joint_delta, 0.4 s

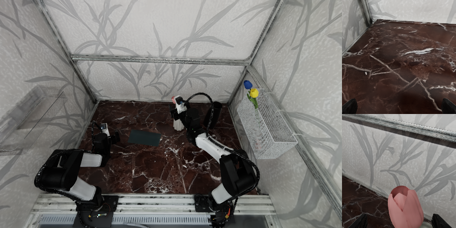R joints 24 93 58 33 -1 -11, 465 -94 284, 91 42 -3, 42 -89 19, 71. L joints -2 92 20 50 -16 -3, 384 336 77, 90 25 -37, 25 -97 -5, 93. Camera -86 -54 865, 63 -2 -78, 0 -100 3

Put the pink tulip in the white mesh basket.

R501526543493510501499
